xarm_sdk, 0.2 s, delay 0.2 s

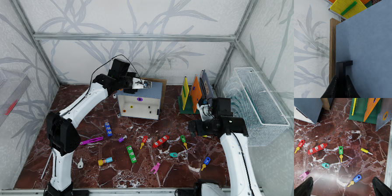R 248 -302 239, 51 10 -86, 18 -98 -1, 93. L 481 -25 283, 56 -58 -59, -68 8 -73, 14. Camera -151 -43 902, 65 -2 -76, -1 -100 2
right.set_servo_cartesian([248.3, -302.0, 238.5, -179.6, -31.0, 10.3])
right.set_gripper_position(850)
left.set_servo_cartesian([480.9, -24.9, 283.4, -129.0, -20.3, -120.2])
left.set_gripper_position(127)

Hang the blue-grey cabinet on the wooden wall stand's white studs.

right.set_servo_cartesian([248.3, -302.0, 238.5, -179.5, -31.0, 10.4])
left.set_servo_cartesian([478.3, -23.1, 280.0, -129.9, -20.2, -119.8])
left.set_gripper_position(0)
